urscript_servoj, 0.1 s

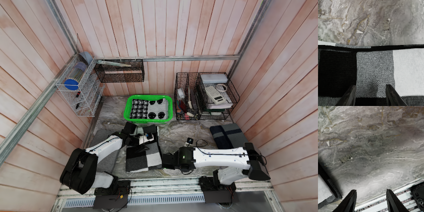R joints 80 82 62 -76 28 105, 115 -114 130, 43 -18 -88, -40 -92 -1, 43. L joints -23 80 39 -25 35 51, 223 106 66, 9 -66 -75, -99 -15 2, 41. Camera -128 28 887, 64 -1 -77, -3 -100 -1
servoj([1.3938, 1.4254, 1.0789, -1.3257, 0.4928, 1.8357]) # right
rq_move(130) # right
servoj([-0.3975, 1.3912, 0.6736, -0.4411, 0.6050, 0.8934]) # left
rq_move(136) # left

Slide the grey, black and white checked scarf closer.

servoj([1.3963, 1.4207, 1.0795, -1.3735, 0.5122, 1.8507]) # right
servoj([-0.4034, 1.3828, 0.6799, -0.4402, 0.6338, 0.8971]) # left
rq_move(133) # left
